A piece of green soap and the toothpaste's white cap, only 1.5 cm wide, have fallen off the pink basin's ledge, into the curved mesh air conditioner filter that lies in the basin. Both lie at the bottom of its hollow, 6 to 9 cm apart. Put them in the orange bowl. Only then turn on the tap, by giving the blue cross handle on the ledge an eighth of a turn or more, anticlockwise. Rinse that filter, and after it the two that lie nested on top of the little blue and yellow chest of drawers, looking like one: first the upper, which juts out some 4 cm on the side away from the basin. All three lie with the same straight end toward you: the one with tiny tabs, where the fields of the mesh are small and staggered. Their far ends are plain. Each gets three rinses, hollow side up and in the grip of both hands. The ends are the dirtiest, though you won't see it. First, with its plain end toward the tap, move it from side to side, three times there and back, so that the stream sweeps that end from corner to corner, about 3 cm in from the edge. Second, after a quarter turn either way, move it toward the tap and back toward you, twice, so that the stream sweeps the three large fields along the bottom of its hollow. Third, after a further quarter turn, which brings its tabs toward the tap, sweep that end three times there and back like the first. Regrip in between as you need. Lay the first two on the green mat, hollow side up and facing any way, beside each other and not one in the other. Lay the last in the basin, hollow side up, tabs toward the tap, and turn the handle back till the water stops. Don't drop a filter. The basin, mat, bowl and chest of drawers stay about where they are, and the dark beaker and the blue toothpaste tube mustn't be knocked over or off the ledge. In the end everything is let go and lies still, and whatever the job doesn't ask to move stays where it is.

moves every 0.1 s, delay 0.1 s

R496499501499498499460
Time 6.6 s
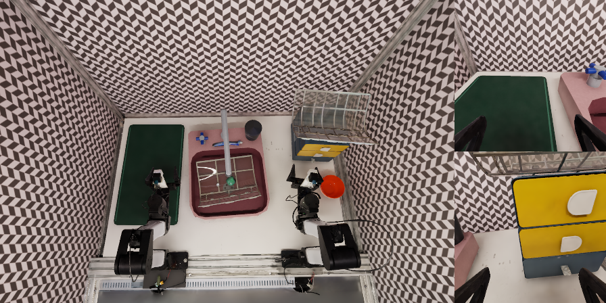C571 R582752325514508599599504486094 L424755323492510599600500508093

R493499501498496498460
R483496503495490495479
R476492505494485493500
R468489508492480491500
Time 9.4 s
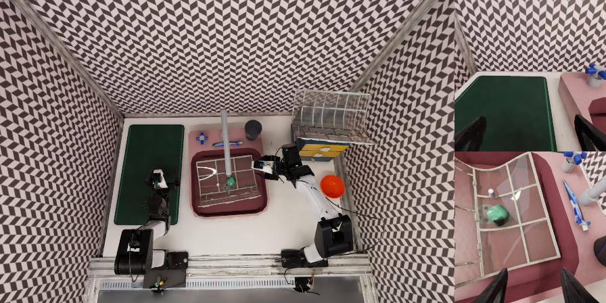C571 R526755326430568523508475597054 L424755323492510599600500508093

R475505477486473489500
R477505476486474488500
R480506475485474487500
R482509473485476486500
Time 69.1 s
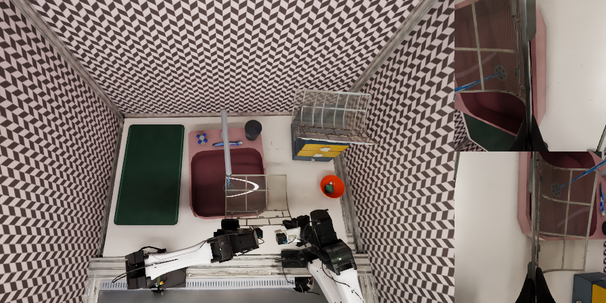C571 R548742264448577537490452587001 L500748262512589544505544410001

R468495500501500503500 L467493497
R468495502501500503500 L468494498501498500500
R464495502502500503500 L465494498
R456495502502499502500 L456495497502498499500
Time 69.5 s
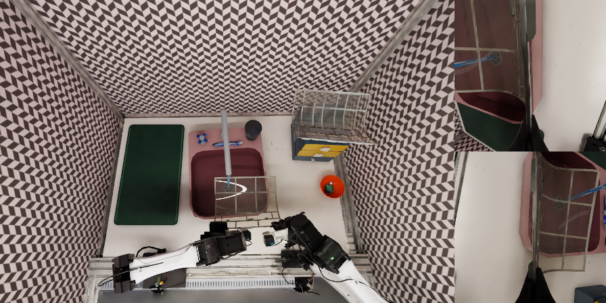C571 R537742263447577534488453587001 L488748260510590543507543410001

R466494503502500503500 L467493499
R468492502503500503500 L468492499502498499500
R467490501503500502500 L468491498
R459490500503499501500 L460492496502498498500
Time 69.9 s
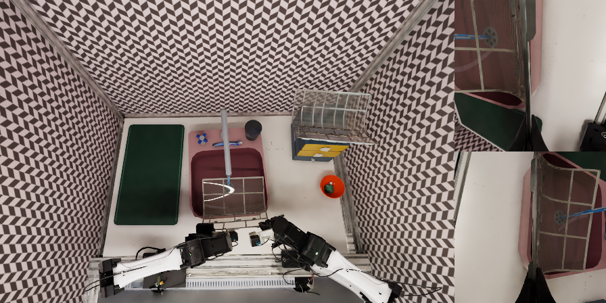C571 R525743262445577533487453587001 L477749258509590543508542410001

R468490502503499502500 L468491498502498499500
R468491501502499502500 L469492497
R468493499 L469492497502499498500
R460492498502499500500 L461493495502498498500
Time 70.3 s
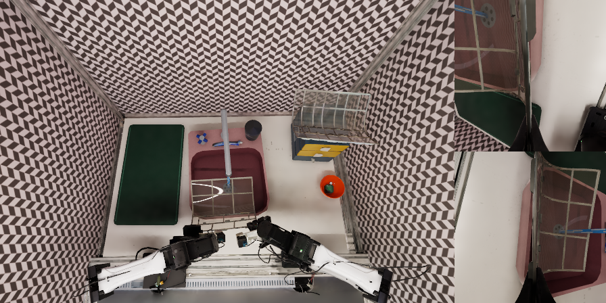C571 R514743262444577532485453587001 L465748257507590543510543410001

R468490499502499502500 L469493496
R469494498502499501500 L470493496
R469494497 L470494495502499498500
R459493496502498500500 L460494493502498498500
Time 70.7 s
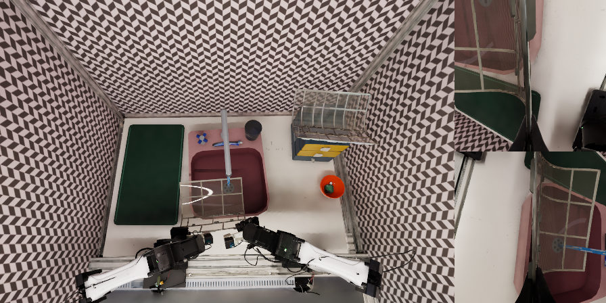C571 R502743261444576531484453587001 L454748255506590544511543410001

R469493497 L469494494502498498500
R499494501 L500494501
R528495504501502500500 L528494507501501498500
R544496505 L544494512501501498500
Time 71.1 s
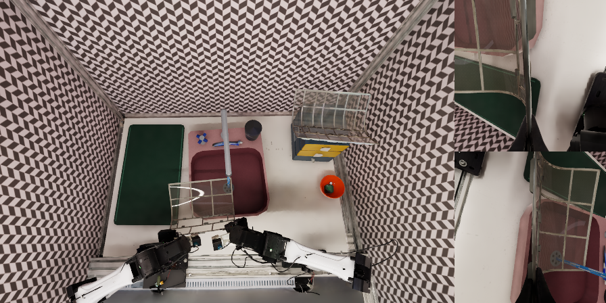C571 R494743260443576531483452586001 L446748253507589544513543411001

R535494505 L535493511502500498500
R533494504502500499500 L533492510503500498500
R533494504502500500500 L534492509503500498500
R541495505 L541491510
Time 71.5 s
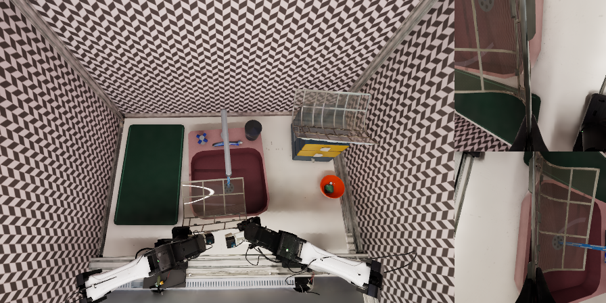C571 R506743261444577532485453587001 L458748255508590543511542410001

R533495503 L533491510502500498500
R532494502502500500500 L532491509502500498500
R533494502 L533492508502501498500
R541494502502501501500 L540492508
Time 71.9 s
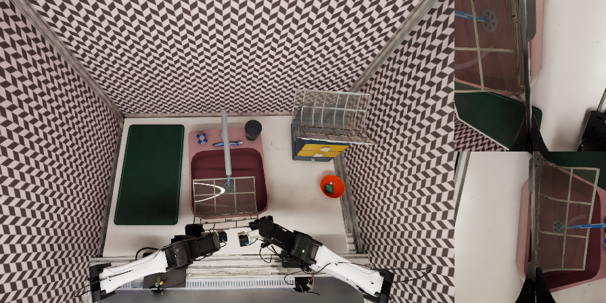C571 R518743263445577533487453587001 L469748258508590543509542410001

R532495501 L532492507502501498500
R531494500 L531492505
R532494500502499501500 L533491505502500498500
R539494500 L539491505
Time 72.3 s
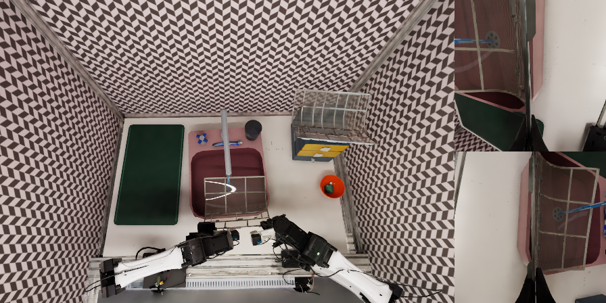C571 R529742264446577535488453587001 L481749260510590543508543410001

R532495498502500501500 L532492504502501499500
R526495497 L526492502
R520493497 L520492501
R519494498501499502500 L519491502500500499500
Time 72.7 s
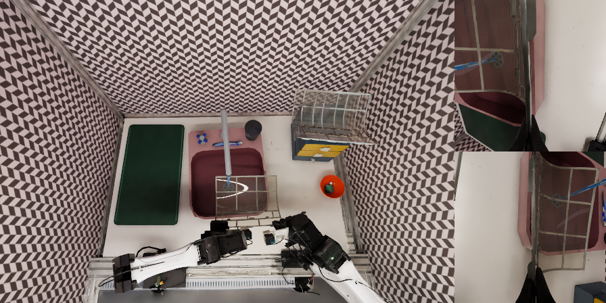C571 R540742264447577536490452587000 L492748261511589544506544410001

R516494497 L516492501
R513493497 L513492500
R511493496 L511492499
R510493496 L510492499
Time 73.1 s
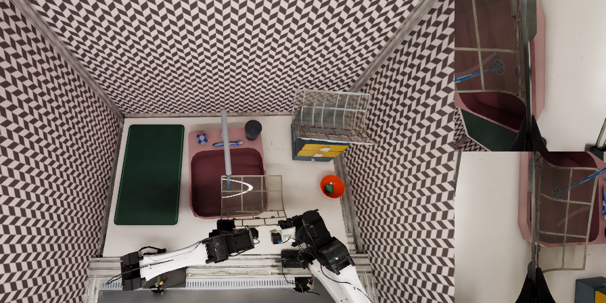C571 R546742264447577536491452587000 L497748262511589544505544410000

R509492496 L509492499
R509492496 L509491499501500499500
R509491495502499501500 L508491499
R506491495 L505491498
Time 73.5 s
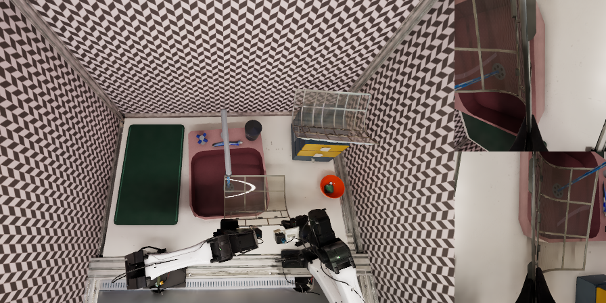C571 R549743264447577536491453588000 L500749262511589544505544410000

R503490496 L503490499
R501490496 L500490499
R500490496 L500490499
R500490497 L500490499
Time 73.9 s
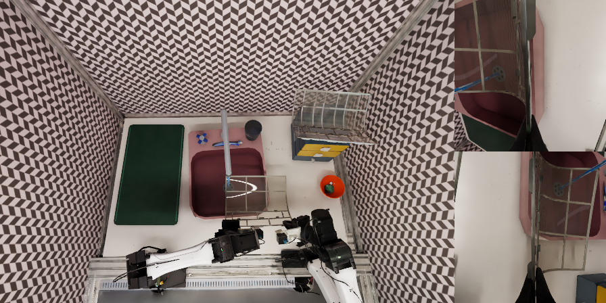C571 R550743264447577536491453588001 L501749262512589544505544410000

R500490497 L500490499
R500492497 L499492500
R500495498 L499495501
R499498499 L499498501
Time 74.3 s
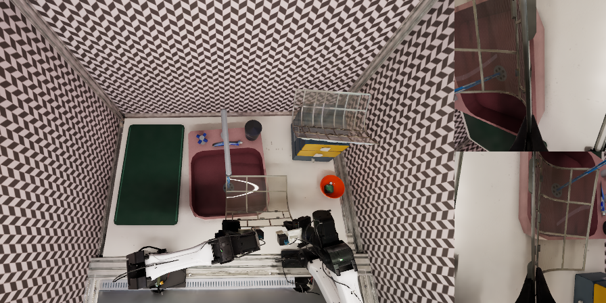C571 R550741263447576537492452587001 L502747261512589544504544410000

R499498500 L499499501
hold
hold
hold
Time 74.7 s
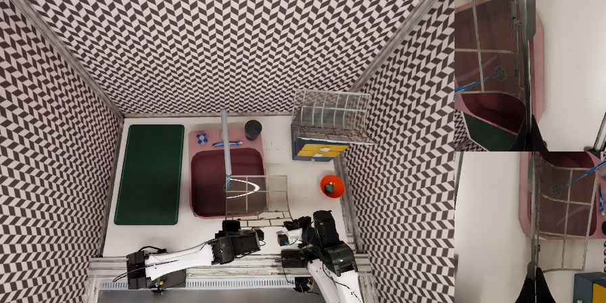C571 R550741263447576537491451587001 L502746261512589544505544410000

hold
hold
hold
R484499500 L485500500
R469498500500499500500 L470500498499498500500
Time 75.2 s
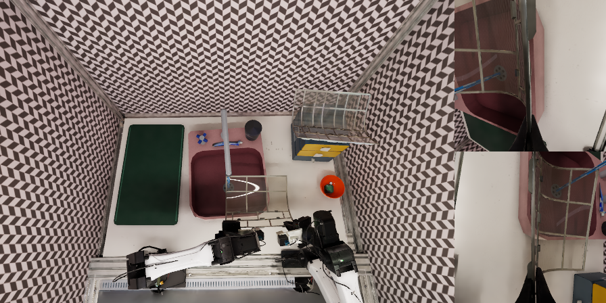C571 R550741263447576537491451587001 L501746261512589544505544410001

R458498502500499500500 L458501497
R467499504 L467502500
R467500504 L467503501500499499500
R465499503500501500500 L465503500500499499500
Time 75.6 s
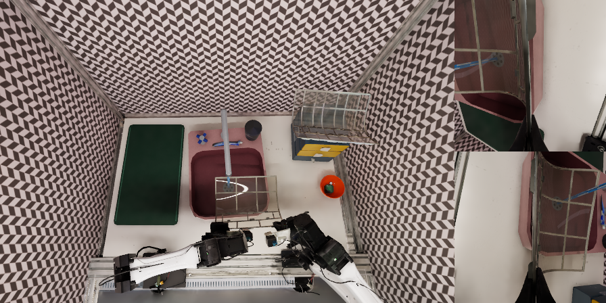C571 R539740263446576535488452587001 L490746259511589544507543410001

R458499502 L458504498500498499500
R467499503501501500500 L467503500
R467499502501501501500 L467503499
R466501501501501500500 L466504498501499499500
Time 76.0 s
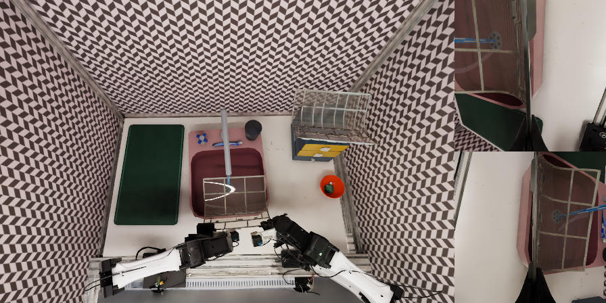C571 R527740263445577533486453587001 L478746258510589544509543410001

R459501500501500499500 L460504496
R467499501 L467503497
R467500500 L468502497500499500500
R468503498501501500500 L468503496
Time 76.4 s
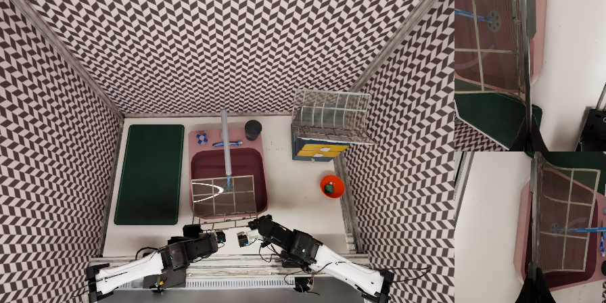C571 R515739263445577532484453587001 L466746257510589544511543410001

R460503497501500499500 L460504494500499500500
R469504498 L470504495
R470503497 L470504495500499500500
R469504496501500499500 L469505494500499500500
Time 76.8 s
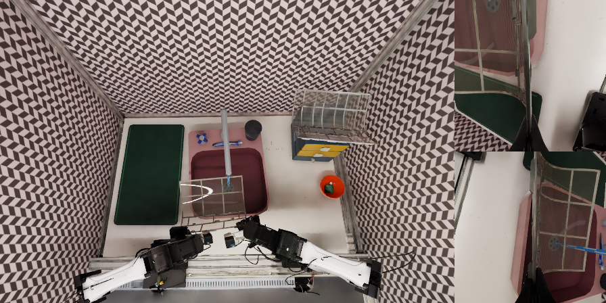C571 R503739262444577531482452586001 L455745255510589545513543411001

R460504495 L460506492500498500500
R469505496 L470505493
R500505499 L500505500499501501500
R529506503500503499500 L528504506
